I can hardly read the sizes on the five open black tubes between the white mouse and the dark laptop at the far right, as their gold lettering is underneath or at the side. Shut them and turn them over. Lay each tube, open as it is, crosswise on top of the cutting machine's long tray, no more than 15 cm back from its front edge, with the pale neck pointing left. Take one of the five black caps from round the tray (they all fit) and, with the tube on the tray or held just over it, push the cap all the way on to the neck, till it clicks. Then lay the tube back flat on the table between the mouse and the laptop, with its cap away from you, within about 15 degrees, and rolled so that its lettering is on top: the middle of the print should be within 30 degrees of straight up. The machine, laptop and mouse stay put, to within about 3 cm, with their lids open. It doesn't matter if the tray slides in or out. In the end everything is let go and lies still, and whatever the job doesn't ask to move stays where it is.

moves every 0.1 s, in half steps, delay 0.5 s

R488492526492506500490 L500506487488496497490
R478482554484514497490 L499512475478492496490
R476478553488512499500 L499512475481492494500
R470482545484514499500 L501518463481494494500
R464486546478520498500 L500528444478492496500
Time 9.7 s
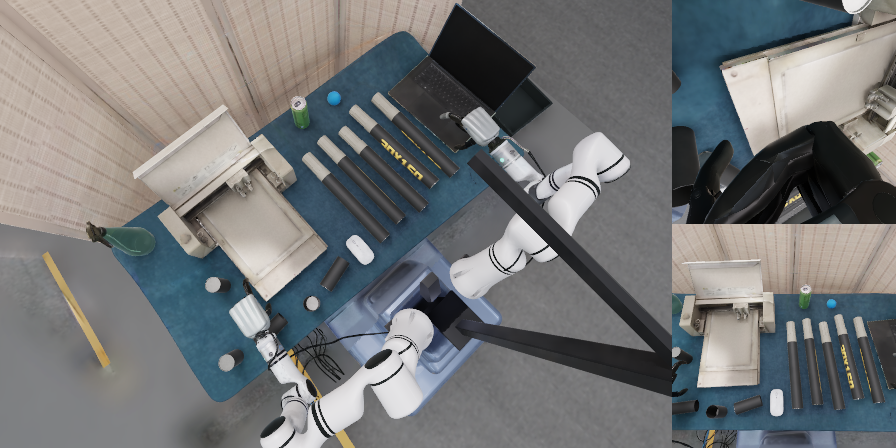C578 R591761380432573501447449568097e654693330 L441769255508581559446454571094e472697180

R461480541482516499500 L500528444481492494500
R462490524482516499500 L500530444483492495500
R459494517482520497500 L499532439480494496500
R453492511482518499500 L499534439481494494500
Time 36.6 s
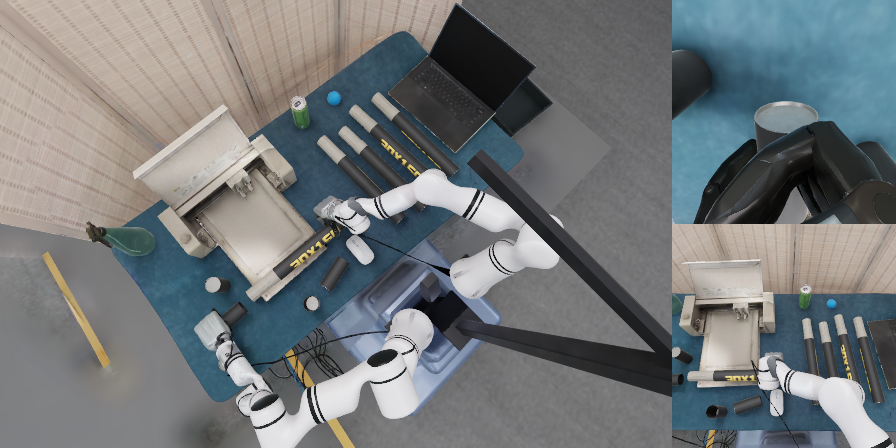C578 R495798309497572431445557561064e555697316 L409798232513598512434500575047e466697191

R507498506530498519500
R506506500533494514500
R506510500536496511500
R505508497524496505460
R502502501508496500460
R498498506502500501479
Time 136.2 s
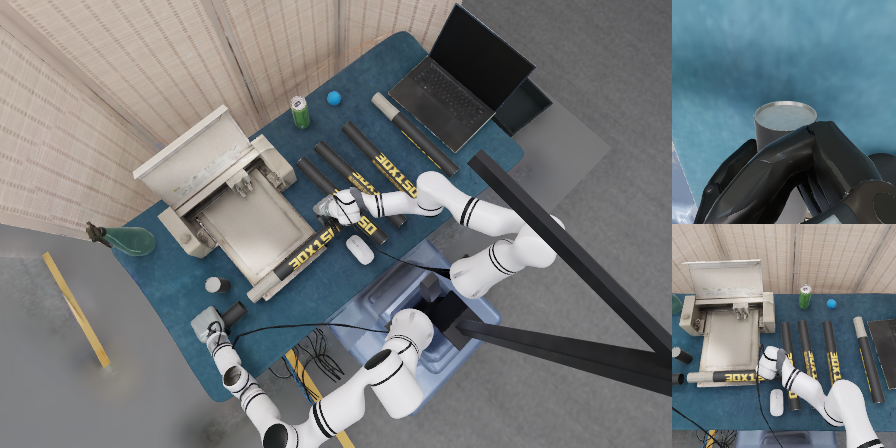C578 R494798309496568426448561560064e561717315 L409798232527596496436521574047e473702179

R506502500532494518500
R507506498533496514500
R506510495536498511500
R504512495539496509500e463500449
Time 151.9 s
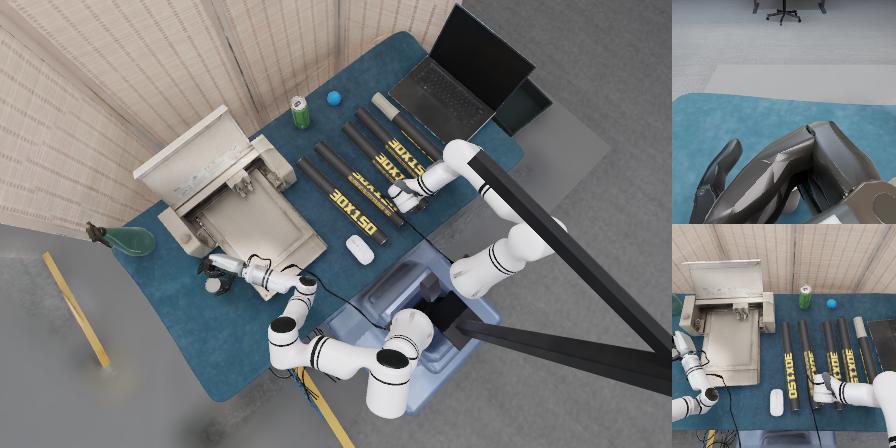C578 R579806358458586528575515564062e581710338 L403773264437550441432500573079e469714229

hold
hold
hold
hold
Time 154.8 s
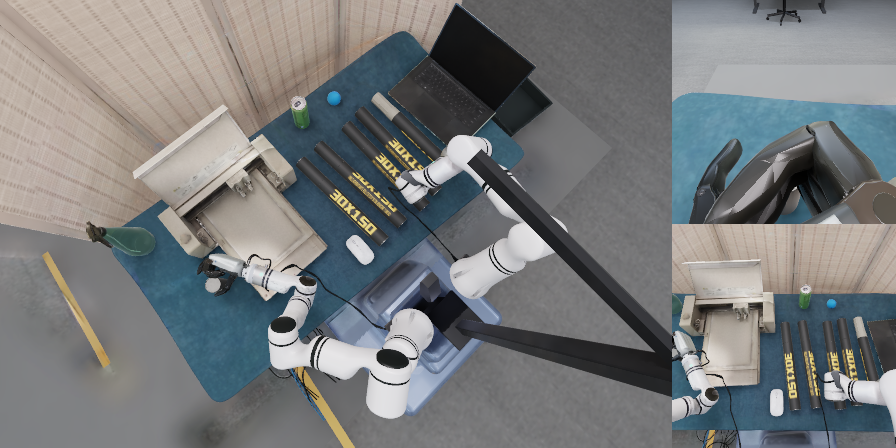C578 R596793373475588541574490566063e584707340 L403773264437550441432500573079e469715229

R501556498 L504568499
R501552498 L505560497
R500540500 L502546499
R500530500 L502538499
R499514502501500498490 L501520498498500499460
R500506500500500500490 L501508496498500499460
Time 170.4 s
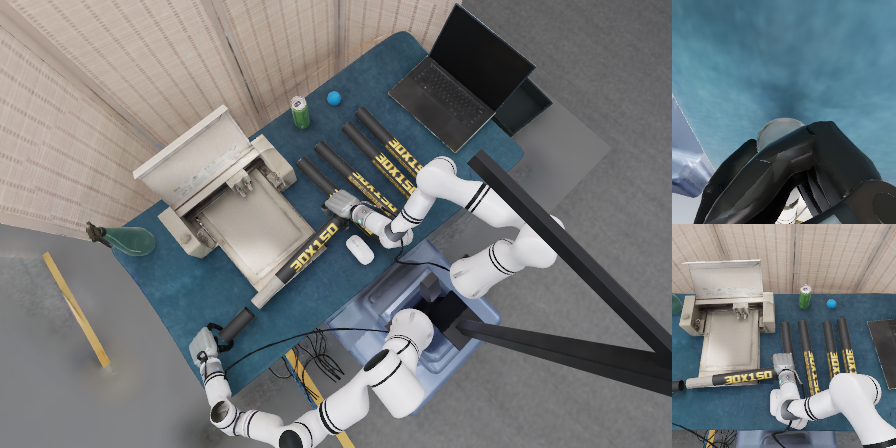C578 R499797315466584456429508570064e558702317 L411798222548585524429521568047e479715177

R497500495504498501460
R498500499502500501478
R498500499500500500481
R498500499500500500481
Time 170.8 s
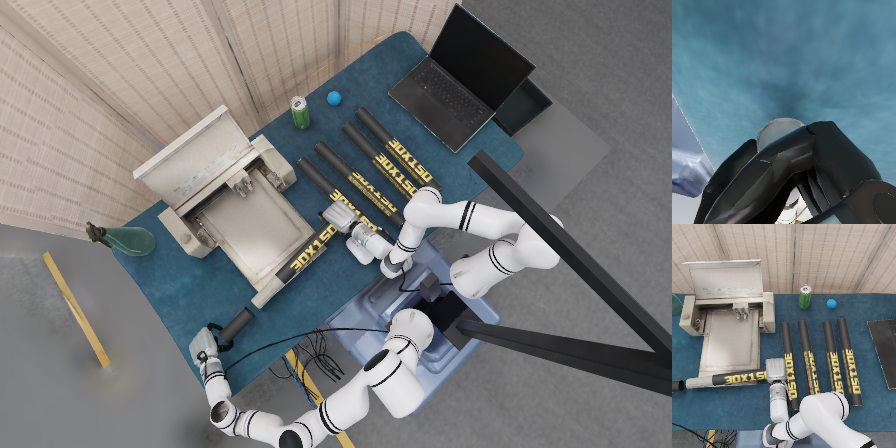C578 R496798310460587472430491570064e554711307 L411798222548585524429521568047e479715177

R500500500500500500481
hold
hold
R500492500488498499490
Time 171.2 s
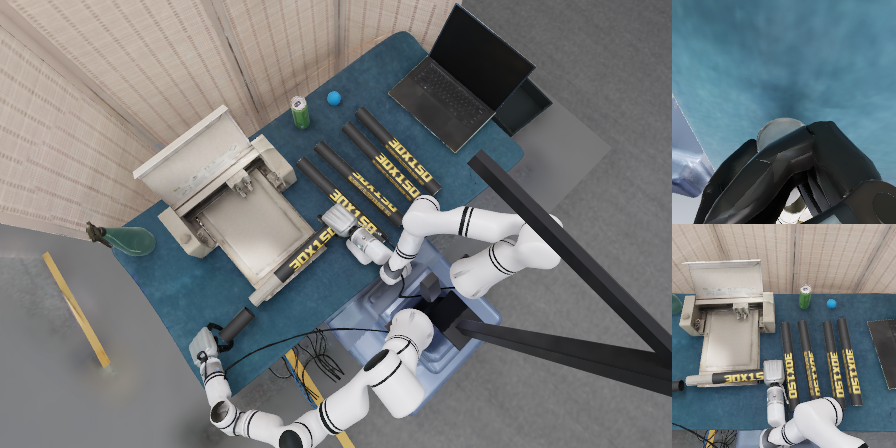C578 R495798310460588473429489570048e553712304 L411798222548585524429521568047e479715177

R500486500478498498490
R496486505474500488490
R495494503473498477490
R496498501472498475490
R496498501470498474490
R496498501470498474490
R493496502472500475490
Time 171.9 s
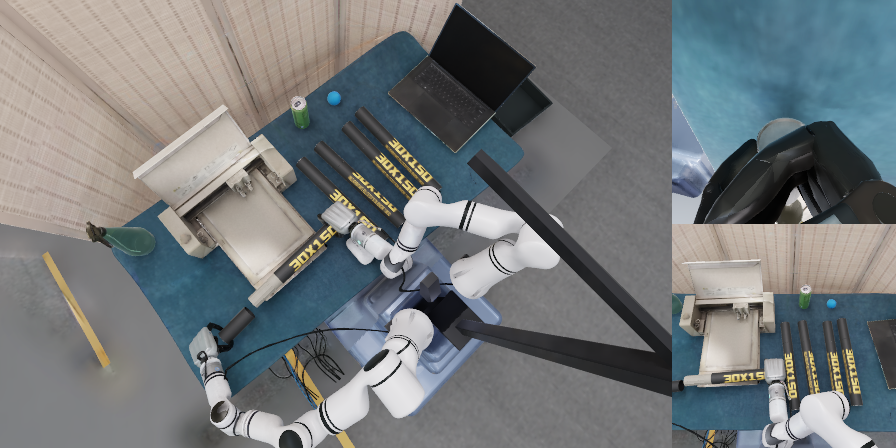C578 R495797310465586463428501569048e554706310 L411798222548585524429521568047e479715177

R494498498470500474490
R493498496469502476490
R490496497469504476490
R492498498470504474490
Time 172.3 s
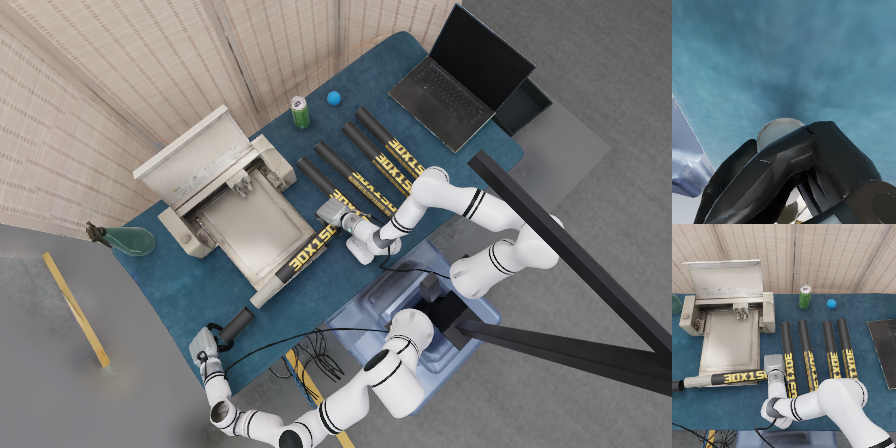C578 R495797311484583446429528564048e556697318 L411798222548585524429521568047e479715177

R492506491482506484490
R495512488496508493490
R498510491
R497504497502500499528
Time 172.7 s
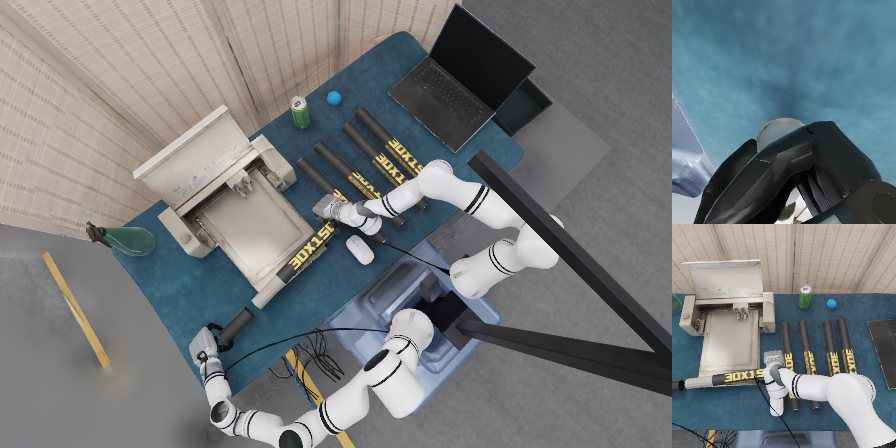C578 R495797312504572431437556554048e557696318 L411798222548585524429521568047e479715177

R498502499500500500528
R500500500500500500518
R498498501500500500506
hold
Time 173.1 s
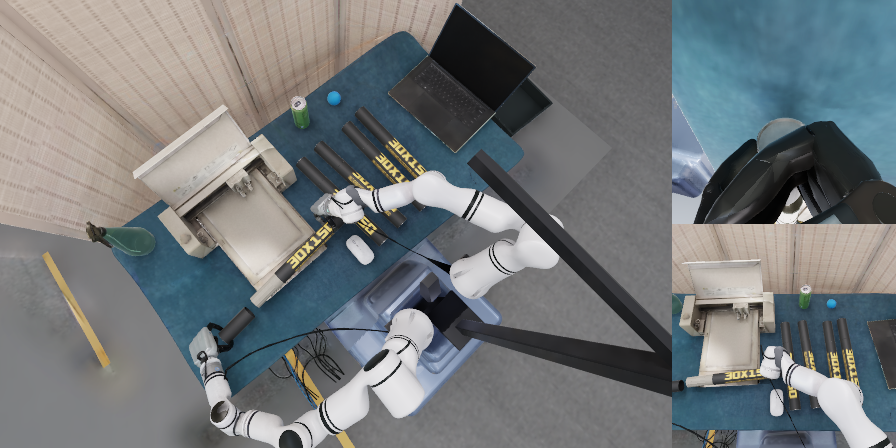C578 R494798311506569428442561553048e555700315 L411798222548585524429521568047e479715177

hold
hold
hold
hold
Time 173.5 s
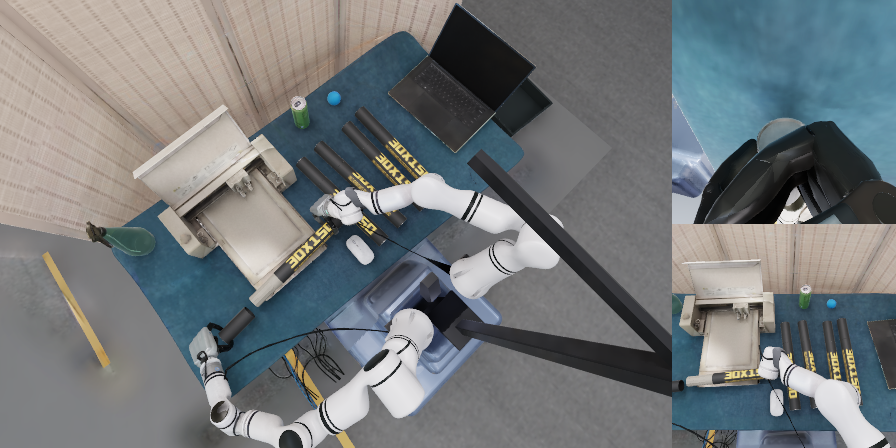C578 R494798311506569428442561554064e555700314 L411798222548585524429521568047e479715177

R500496500507504512500
R498492501514510523500
R503492509520504525500
R503492509519500527500
R503496503522496525500 L496500522498504499490
R507500504525496520500 L493502544498506499490
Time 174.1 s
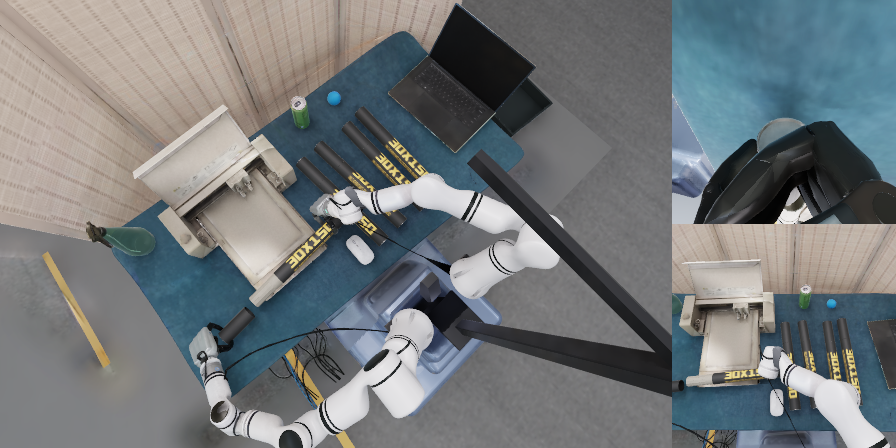C578 R493798310500569428442559556064e555698315 L411798222548585524429521568047e479715177

R506504502528496517500 L501500544500506500490
R504508499531496515500 L515500527
R505510497534496512500 L520502516
R505512497536496511500 L517500511
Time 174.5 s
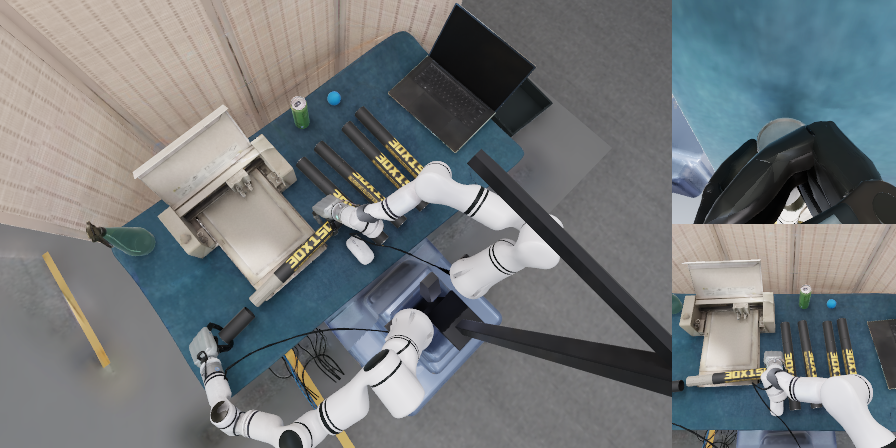C578 R493796311481577439435536566064e555694316 L410798225548585523430521568047e479715178

R502508499521498506460 L514496510
R500502500506498502460 L514494510
R499500502500500500478 L514496510
R499502502500500500481 L510496507
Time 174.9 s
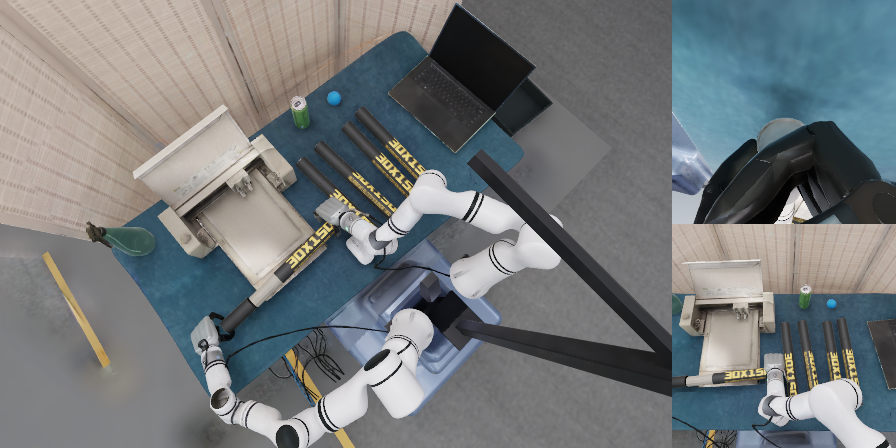C578 R494798310474585454431517571064e553697311 L412798231549584523431521570047e478715178

R499496502500500500481 L517494513
R499488502500500500481 L522492519
R499488502 L536494532
R498492499 L548496543
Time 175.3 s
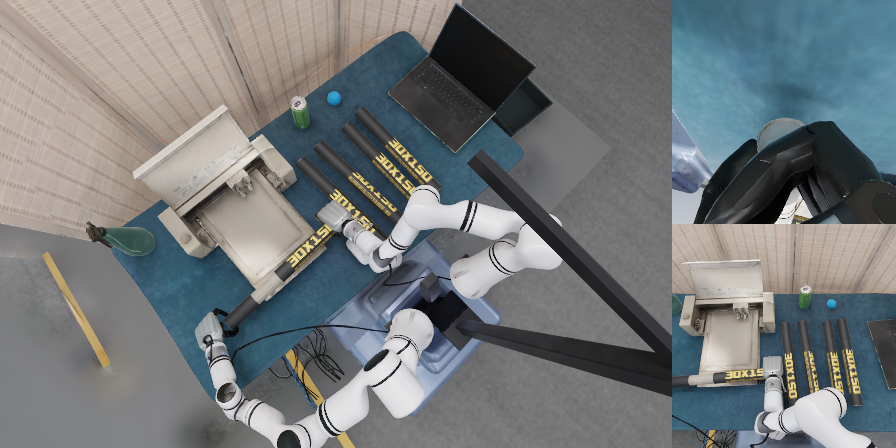C578 R494799310472588461430509571047e551701306 L415797234549584523431521569047e479712176

R498496499 L537500530
L532500526
R499496502 L532500532
L532500532
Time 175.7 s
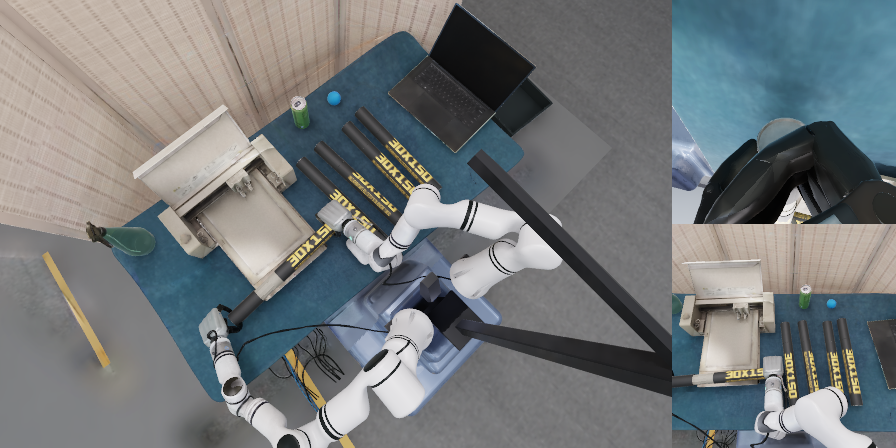C578 R494797310472588461430509571047e551700306 L420796238549584523431521569047e479709174

L524500524
L522500519
L518500516
L515500513
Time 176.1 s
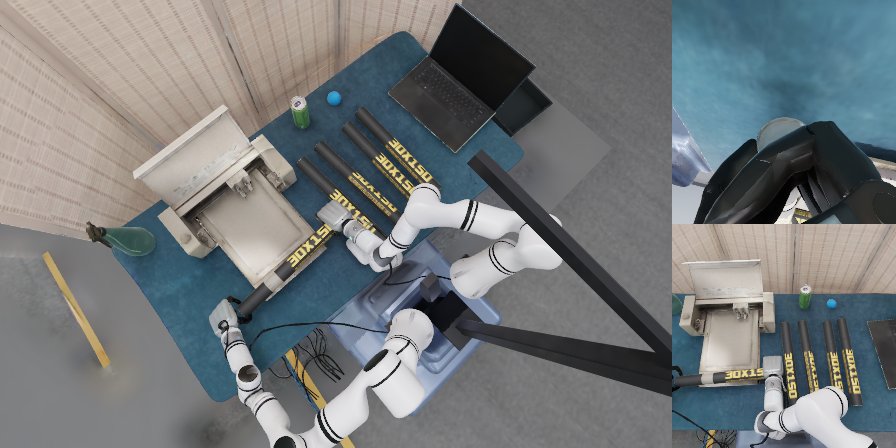C578 R495797310472588461430509571047e551699306 L428796245549584523431521569047e477704174

L511500512
L511500512
L512500510
L514500510
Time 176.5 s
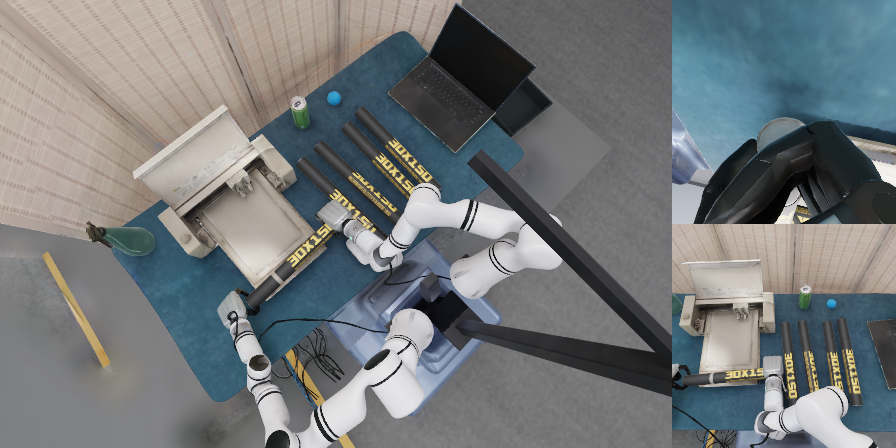C578 R495797310472588461430509571047e551699306 L432796250549584523431521569047e474699177

L517500513
L515500513
L516500511
L514500510
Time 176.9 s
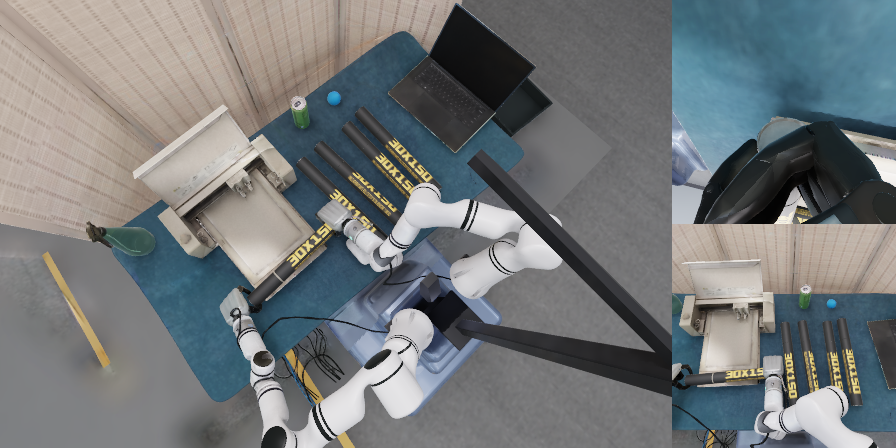C578 R495797310472588462430509571047e551699306 L433796251547585522431521569047e473698178

R497500497 L512500508
R497500495 L512500508
R497500495 L512500508
R497500495 L512500508
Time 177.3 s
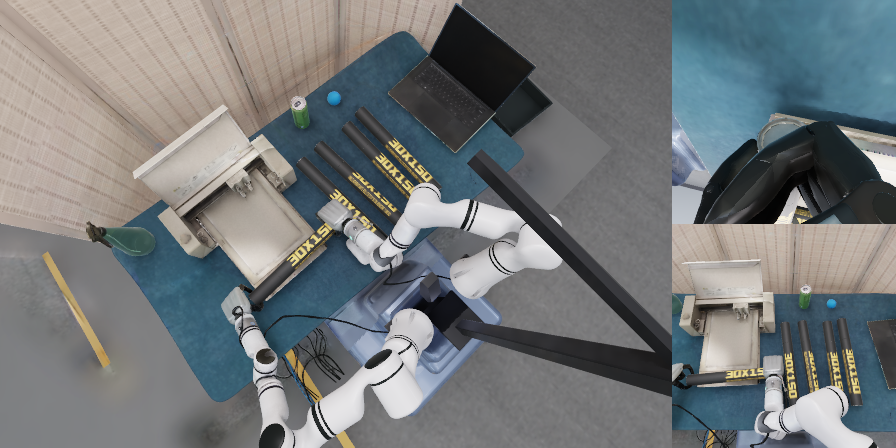C578 R495797311472588462431509571047e551699306 L434796252547586522430520569047e472697179

R497500495 L512500508
R497500495 L512500508
R497500495 L506500502501502498534
R497500495498500499490 L498500493501502498534
R497500495493500496490 L494496492501502498521
R501502502491500495490 L487492488500498500505
R501500504491500495490 L478480483
R503500503491500495490 L464472473
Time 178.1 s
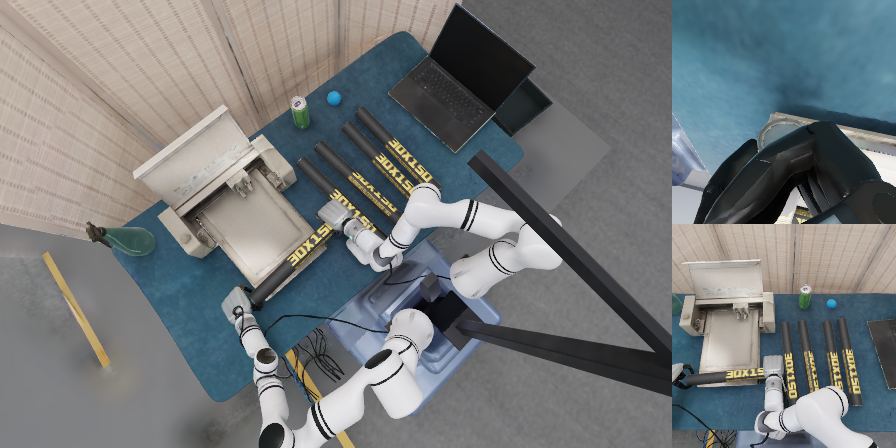C578 R495797311472588462431509571047e551699307 L434796252547585522430520569050e472697179

R502492501489500495490 L451468462
R506484502489500495490 L448468457
R504472501489500495490 L448478449
R504466501492500493490 L451490446
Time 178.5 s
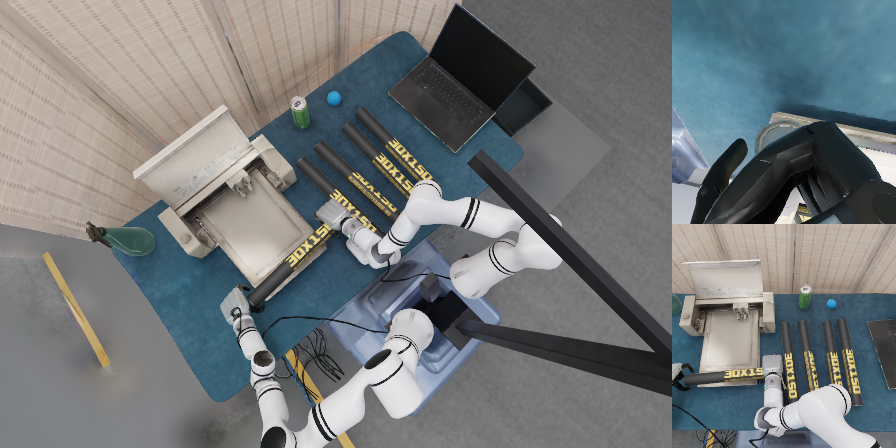C578 R494797310474587457430514570047e551697309 L433794251549585522431521570069e473697177

R520462516495502496490 L472498467
R538462532 L492500491
R531478528 L503500503
R532480532502514501490
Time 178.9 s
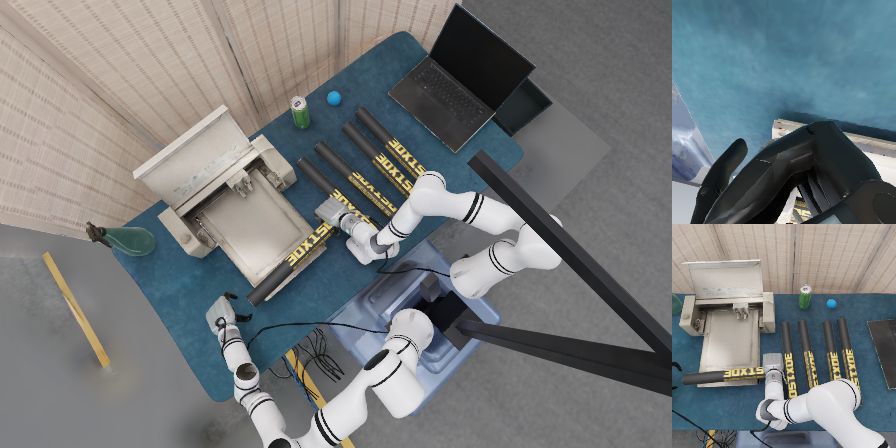C578 R494793310477584451430521569047e553692313 L422788243548585522431521570069e476698174

R546478535501524502490
R541482537502522501490
R544486536502520499490
R552484536502524501490
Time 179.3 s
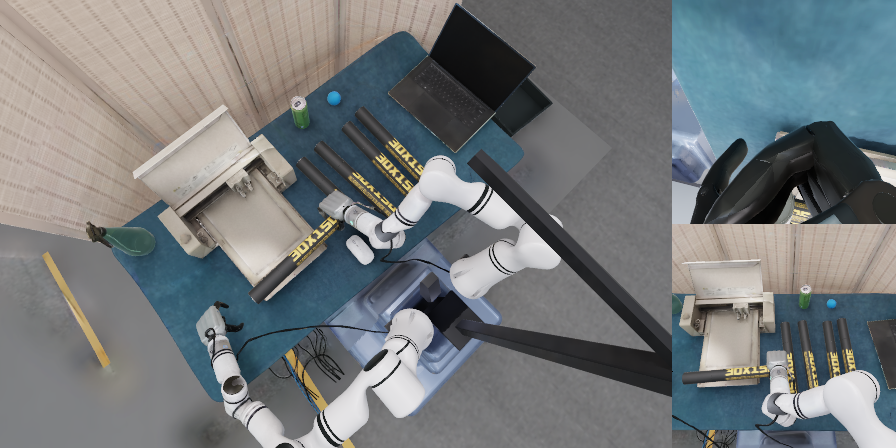C578 R498786315478583449432524569047e557685319 L419788238548585522431521569069e478700172

R556484542502526499490
R556484542502524499490
R558486542502524501490e523500528
R564488546502526499490e527502529
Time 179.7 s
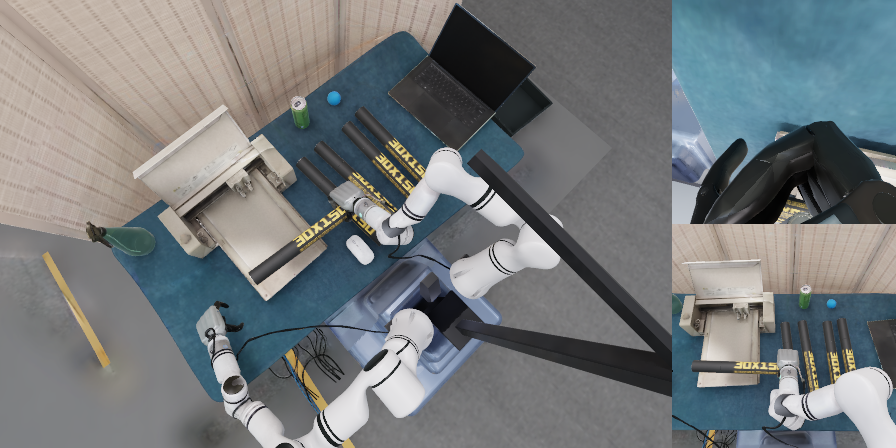C578 R507781322468583455444522580047e560681322 L419788238548585522431521569069e478700172

R541494529502516499490
R540494527502514499490
R553496532500520500490
R565494547502524499490
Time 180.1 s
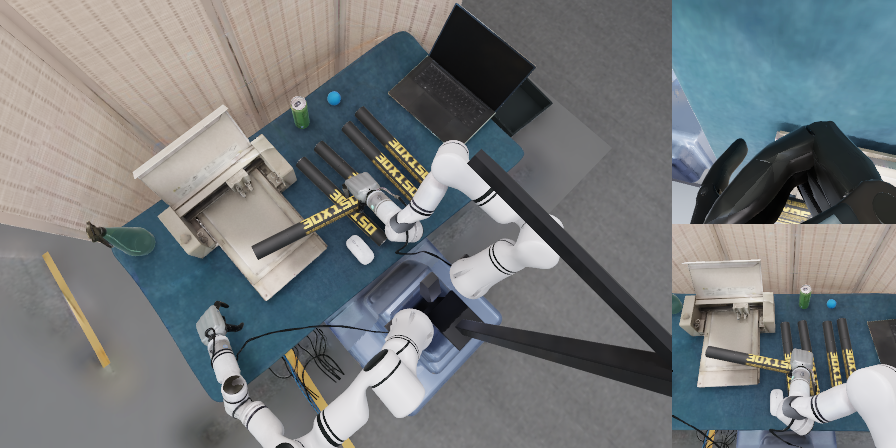C578 R519778330460583462459521589047e563679326 L419788238548585522431521569069e478700172

R545498530503514497490
R544500528502514499490
R555500533502520501490
R570500544503522497490
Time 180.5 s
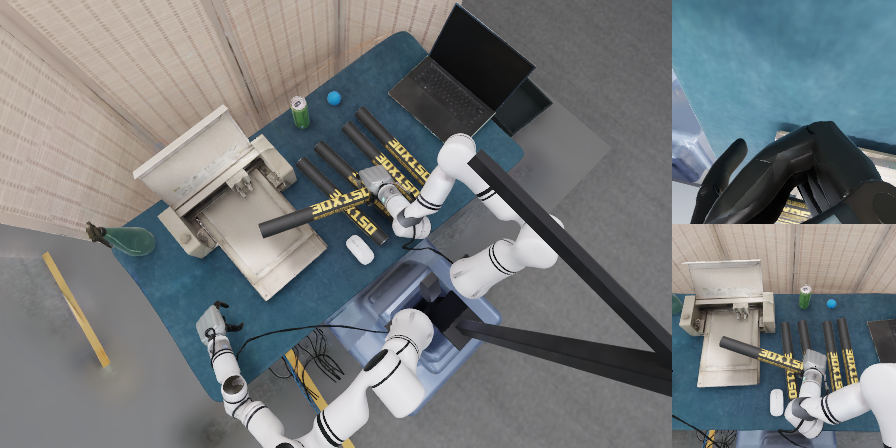C578 R528776336455583468471520594047e567679330 L419788238548585522431521569069e478700172

R546500526501514496490
R546502526502514499490
R557504532502518499490
R573506541503522497490
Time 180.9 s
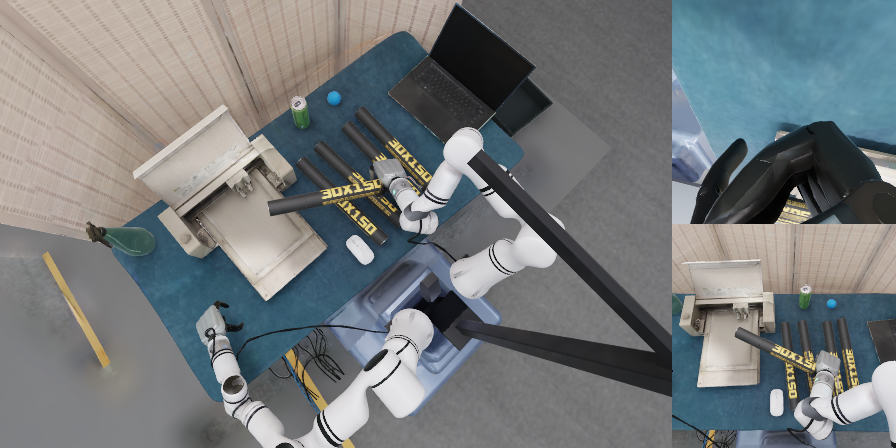C578 R537776343451584476483518597047e571679333 L419788238548585522431521569069e478700172

R546504526501514498490e526512518
R547508524501514496490e528516519
R552510530502518501490
R568512537502522499490
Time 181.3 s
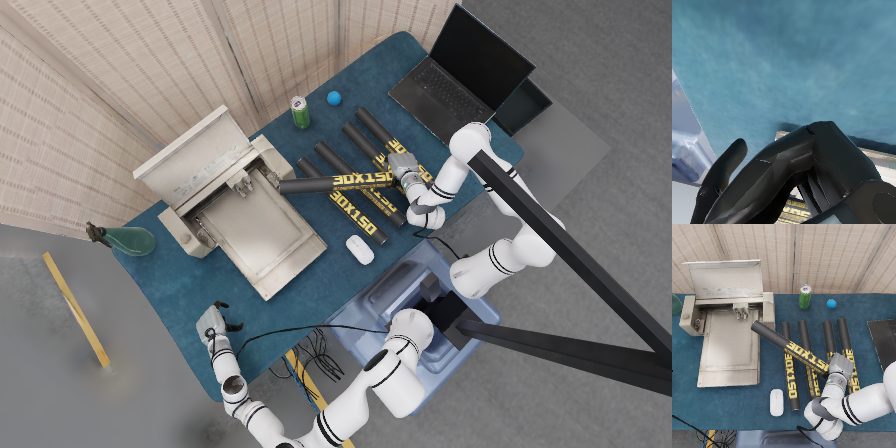C578 R546776348449584481493517598047e575679336 L419788238548585522431521569069e478700172

R547508524503514497490
R546510522503514497490
R555516527502520499490
R571520534501524496490
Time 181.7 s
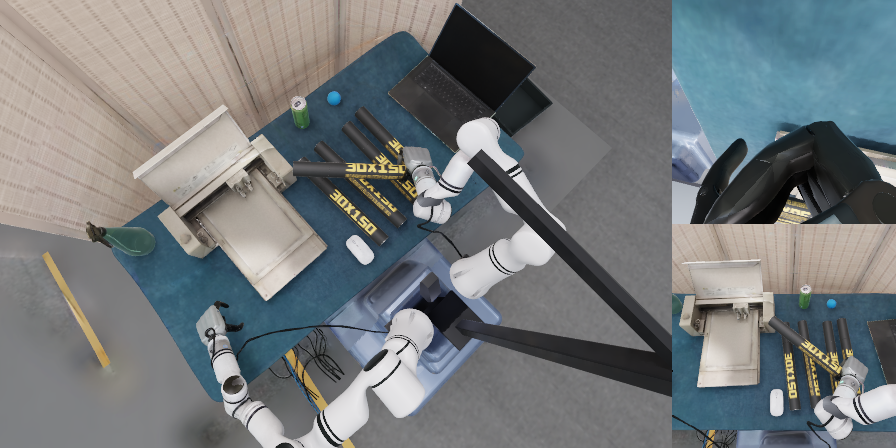C578 R556777354447584489505517598047e580681339 L419788238548585522431521569069e478700172

R546512522501516498490
R546514522502516499490
R555522527502522499490
R571528529501526496490
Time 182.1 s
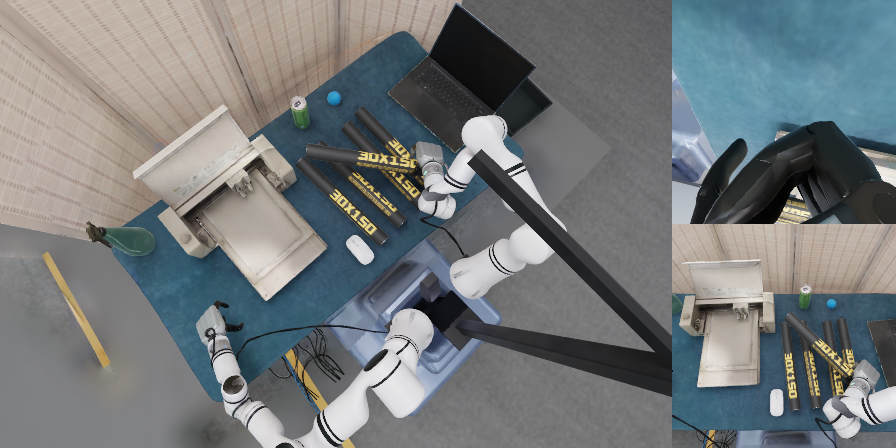C578 R566780359446584497517515597047e584683342 L419788238548585522431521569069e478700172

R544518515501516498490
R544522515501518498490
R553532520501526498490
R557532519501526496490
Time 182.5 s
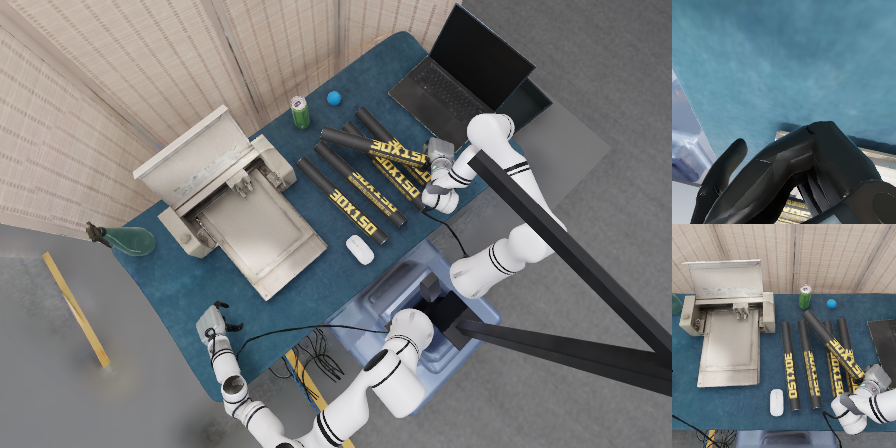C578 R577783365447584507533513594047e590686344 L419788238548585522431521569069e478700172

R552538515501530496490
R551542517503534497490
R537530509501524496490e515534500
R522530502501524498490e503538497
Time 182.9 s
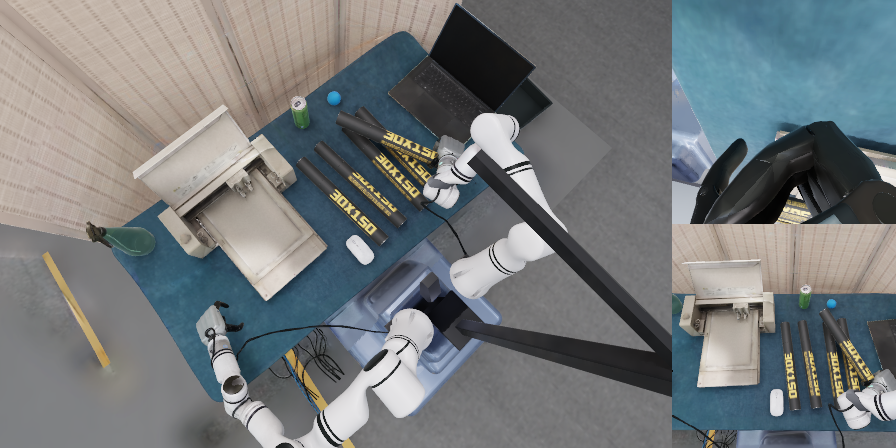C578 R586788370449585516547512588047e593690345 L419788238548585522431521569069e478700172

R517536505501530498490
R517528499499524498490
R507524496499510498490
R505526497
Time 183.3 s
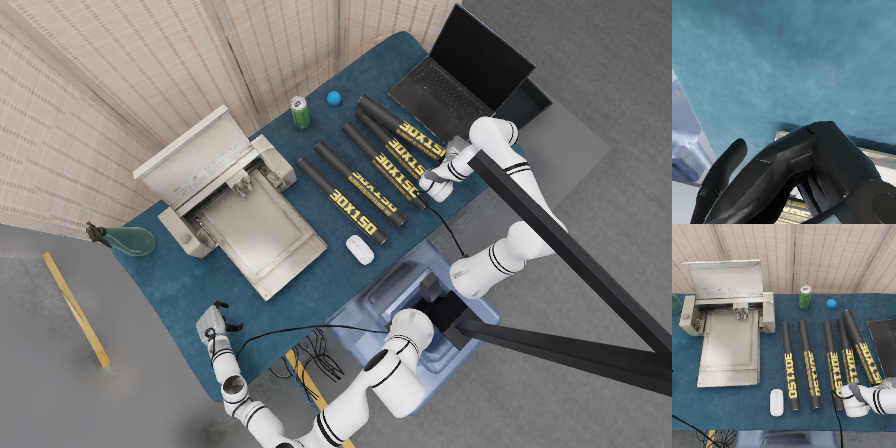C578 R594794372454585525561510578047e594696346 L419788238548585522431521569069e478700172

R505526497
R507520498
R504510499
R505510497
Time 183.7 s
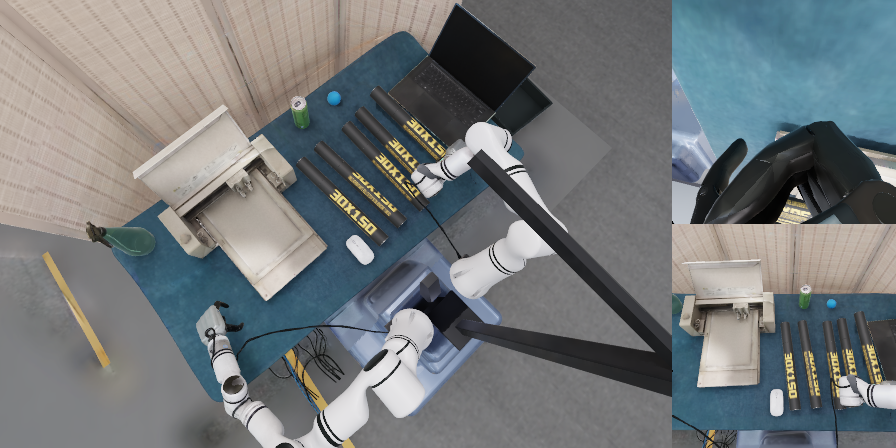C578 R595800373459585532572509569047e594702345 L419788238548585522431521569069e478700172

R504512499499500498490
R505516497
R506514500497500497490
R507512498
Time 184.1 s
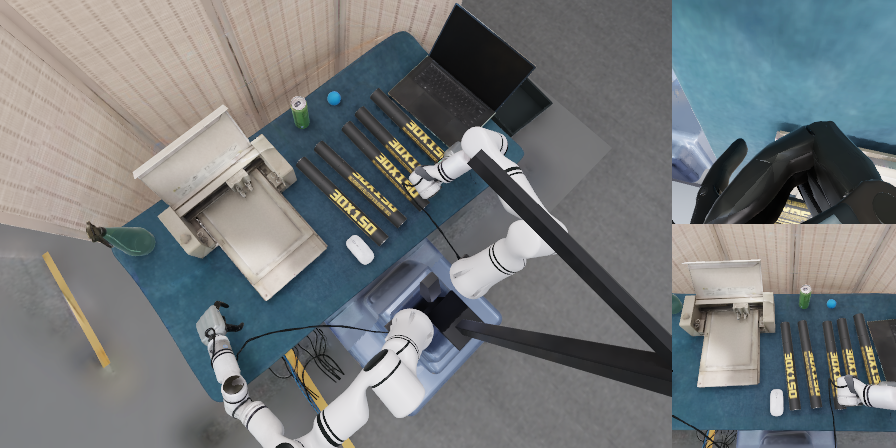C578 R595804373459585532572509569047e593705344 L419788238548585522431521569069e478700172

R505506497499500498527
R505504497499500498527
R506502500497500495517
R505502497493500494506
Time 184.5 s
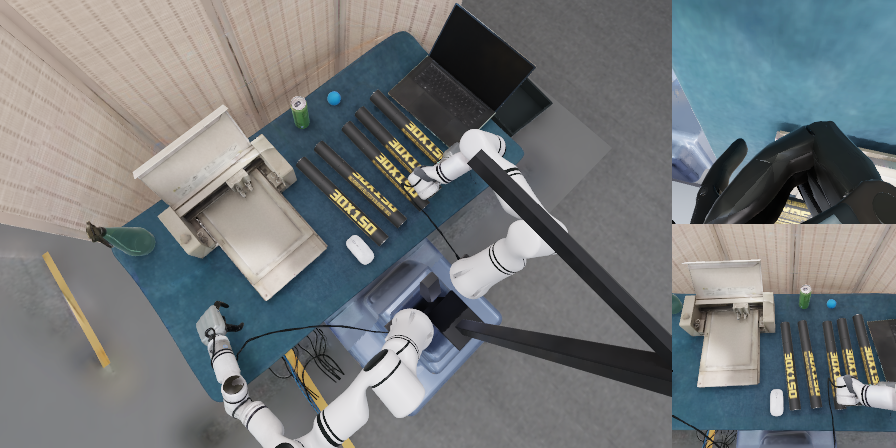C578 R595806373459586531572509569047e593707343 L419788238548585522431521569069e478700172

R504502495495500496500
R501502496
R503502497
R503502497
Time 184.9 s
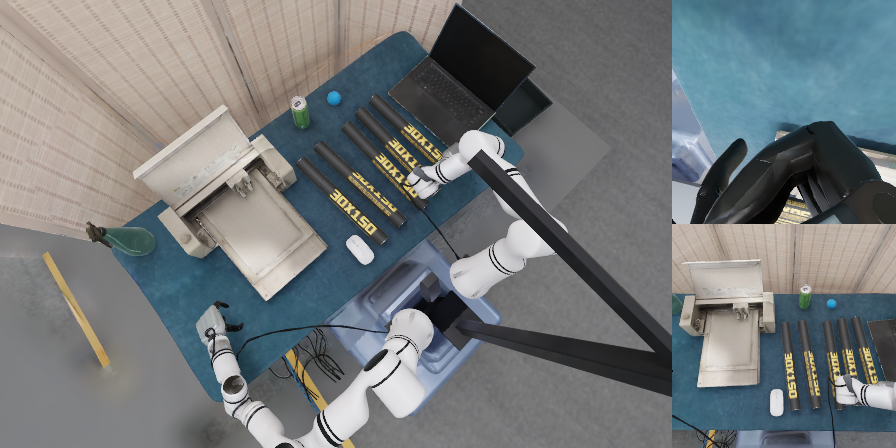C578 R595806374461587531572509569062e592708343 L419788238548585522431521569069e478700172

R504502495
R503500497
hold
hold
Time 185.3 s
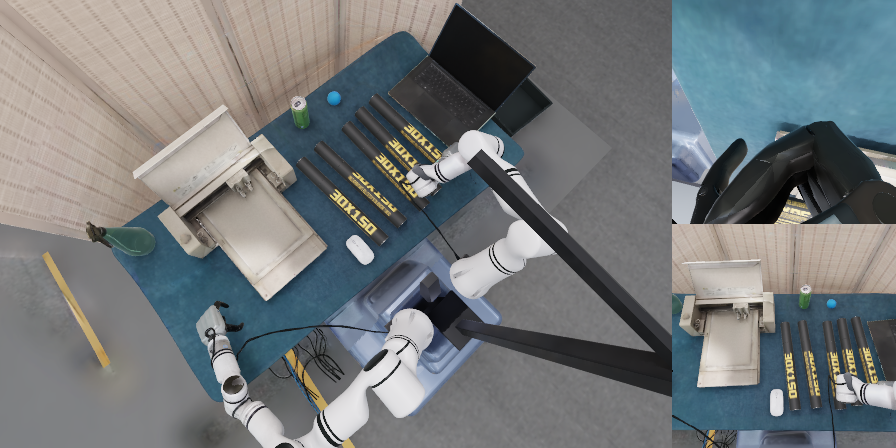C578 R596807373462588529572509569062e592707343 L419788238548585522431521569069e478700172

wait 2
R501484498
R500470500
R499448504
R498436501
R479438486493500508511
R460448467484500518511
R448462457484500518507
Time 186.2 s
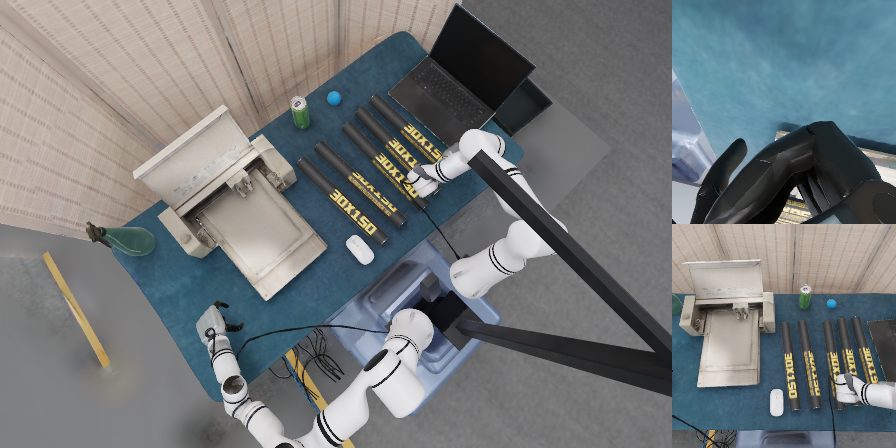C578 R596804373462588528572509569062e593704344 L419788238548585522431521569069e478700172

R447470455487500515500
R449476456490498512500
R450480458493500510500
R447486453491500510500
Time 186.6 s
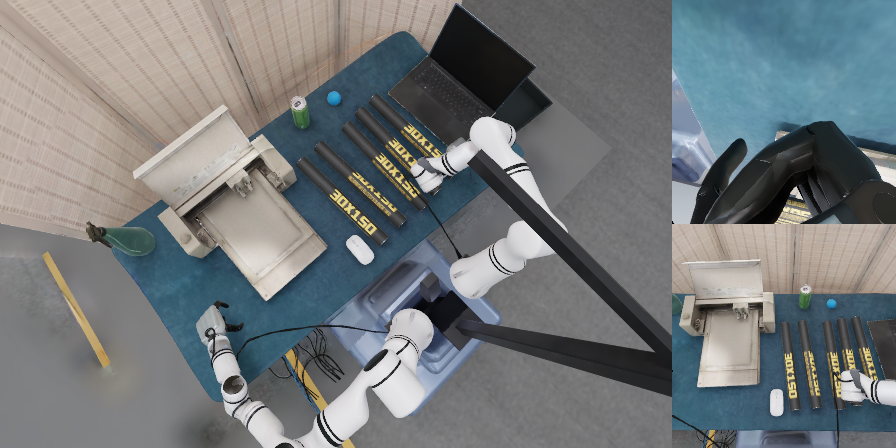C578 R593792369457587523571517568069e595694346 L419788238548585522431521569069e478700172

R447488455491498510500
R447492455491500508500
R445496452491500508500
R447500453493500510500e479514494
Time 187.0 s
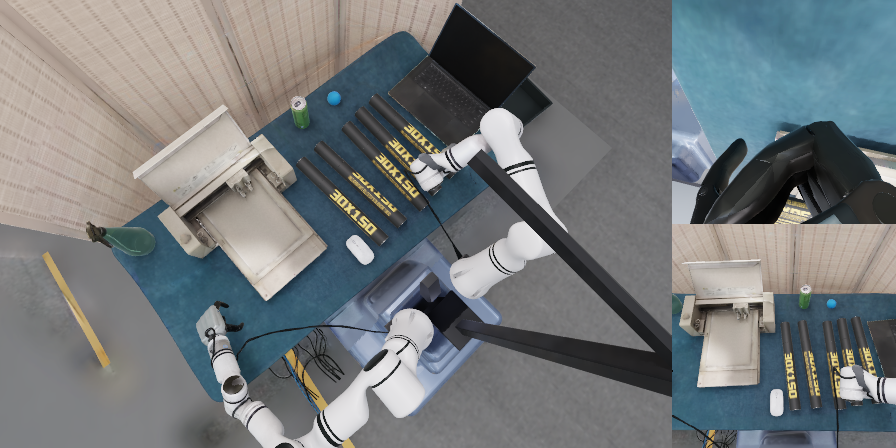C578 R583787361450585517569528566069e595688346 L419788238548585522431521569069e478700172

R449504454493500510500e479518494
R446506451491498508500
R447506453491498508500
R450512456491500510500
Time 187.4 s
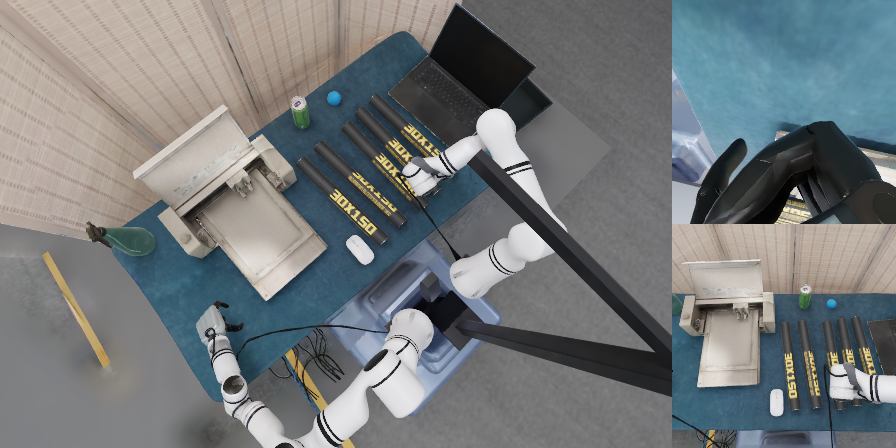C578 R570785350444582510567538564069e590688344 L419788238548585522431521569069e478700172

R456516460491500510500
R460514465493500510500
R468512474494500507500
R475512480494500507500
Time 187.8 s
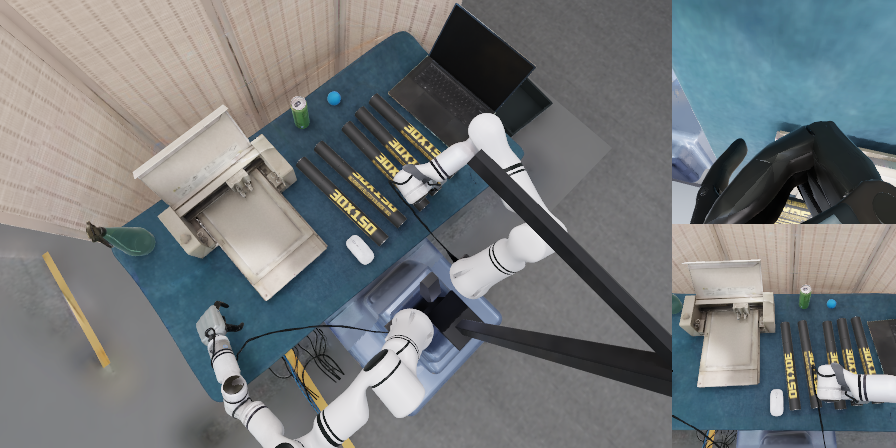C578 R560787340439579505564545562069e585691343 L419788238548585522431521569069e478700172

R480512484493500508500
R483510487493500508500
R486508490494500507500
R488508492496500505500
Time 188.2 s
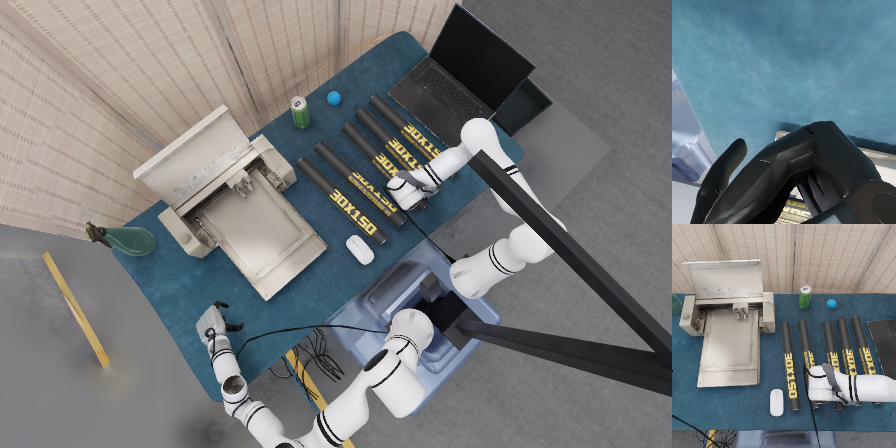C578 R554789335435576501561551560069e583693342 L419788238548585522431521569069e478700172

R490508493496500505500
R488508492496500505500
R488508492496500505500
R491506495
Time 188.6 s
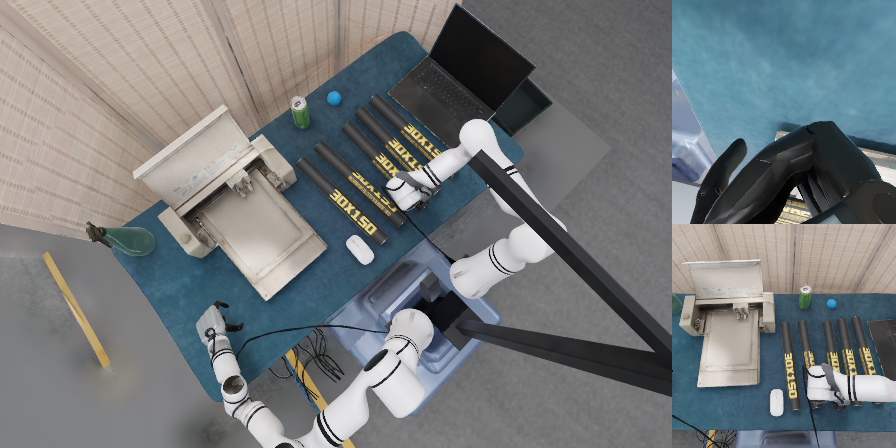C578 R551791331431573497558557557069e583694342 L419788238548585522431521569069e478700172

hold
hold
hold
R498500501496500505500
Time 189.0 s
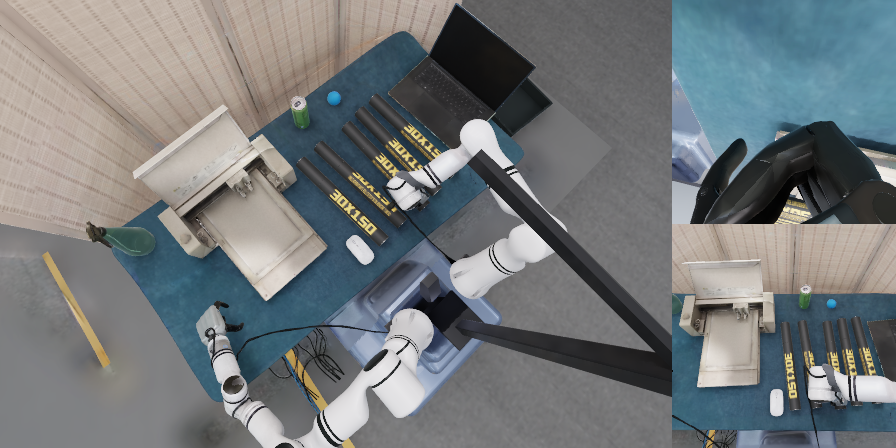C578 R549793330429571496557560556069e583695342 L419788238548585522431521569069e478700172

R499498504491502510500
R501498504494502507500
hold
hold
hold
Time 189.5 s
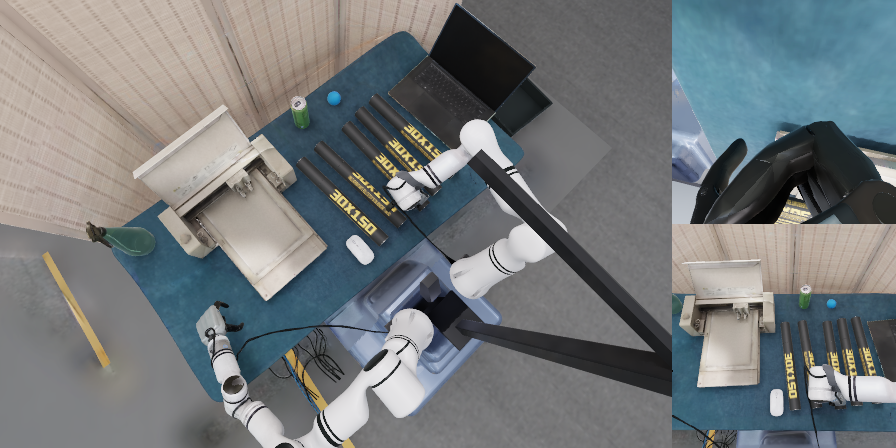C578 R549793330428569494555563555069e585696342 L419788238548585522431521569069e478700172

hold
R493518496
R490538491
R491544489
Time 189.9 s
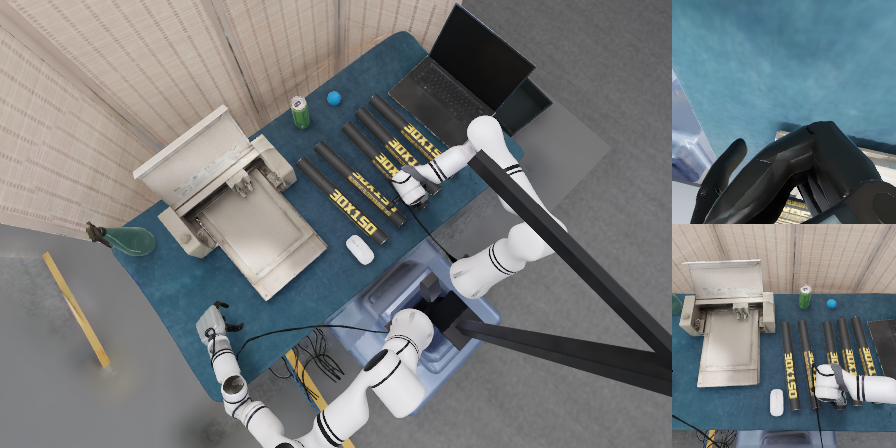C578 R549793330426567493554565553069e587697343 L419788238548585522431521569069e478700172

R493540489
R492532493
R495524494
R498520499500500500491
R500518500500500500491
R501516502500500500489
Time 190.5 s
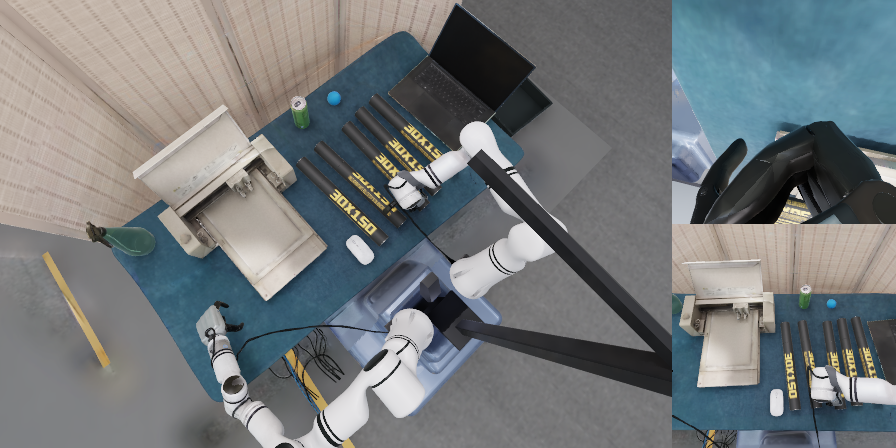C578 R546802328426567493554565553069e585701342 L419788238548585522431521569070e478700172

R502516501500500500492
R499512496499500502465
R498508493498500501468
R499504496498500501481
